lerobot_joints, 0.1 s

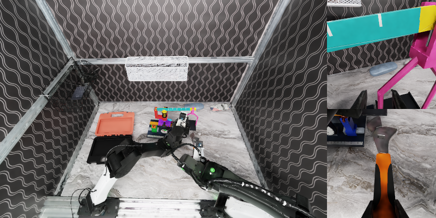R joints 58 57 43 -53 39 55, 200 -186 157, 68 -8 -72, -10 -100 2, 26. L joints -55 130 85 42 -34 -2, 441 -142 187, 94 -34 -5, -34 -94 1, 35. Camera -82 -44 870, 66 4 -75, 3 -100 -3
{"right_j1.pos": 58.2, "right_j2.pos": 57.1, "right_j3.pos": 43.0, "right_j4.pos": -53.4, "right_j5.pos": 38.6, "right_j6.pos": 54.9, "right_grip.pos": 27, "left_j1.pos": -54.7, "left_j2.pos": 130.1, "left_j3.pos": 85.4, "left_j4.pos": 42.0, "left_j5.pos": -34.4, "left_j6.pos": -2.5, "left_grip.pos": 37}

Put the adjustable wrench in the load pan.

{"right_j1.pos": 58.2, "right_j2.pos": 57.1, "right_j3.pos": 43.0, "right_j4.pos": -53.4, "right_j5.pos": 38.6, "right_j6.pos": 54.9, "right_grip.pos": 0, "left_j1.pos": -55.6, "left_j2.pos": 128.1, "left_j3.pos": 83.0, "left_j4.pos": 42.7, "left_j5.pos": -35.6, "left_j6.pos": -2.2, "left_grip.pos": 37}
